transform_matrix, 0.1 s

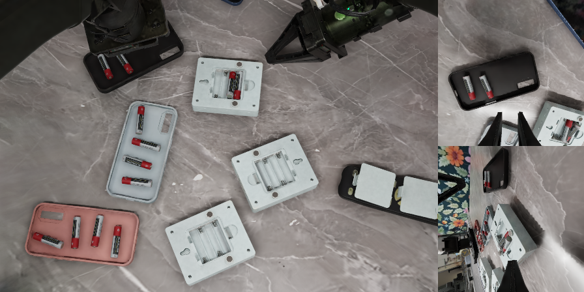R 403 -44 56, -17 83 -53, 27 -48 -84, 0. L 415 150 86, 29 -3 -96, 23 -97 10, 20. Camera 11 13 723, 35 3 -94, 1 -100 -3
right matrix: 0.946 0.273 -0.175 0.403 0.291 -0.477 0.830 -0.044 0.143 -0.836 -0.530 0.056; gripper: 0.000
left matrix: 0.929 0.230 0.289 0.415 0.248 -0.968 -0.027 0.150 0.274 0.097 -0.957 0.086; gripper: 0.020

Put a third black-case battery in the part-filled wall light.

right matrix: 0.946 0.274 -0.174 0.403 0.290 -0.475 0.830 -0.044 0.145 -0.836 -0.529 0.056
left matrix: 0.943 0.279 0.183 0.411 0.289 -0.957 -0.034 0.179 0.166 0.085 -0.983 0.083
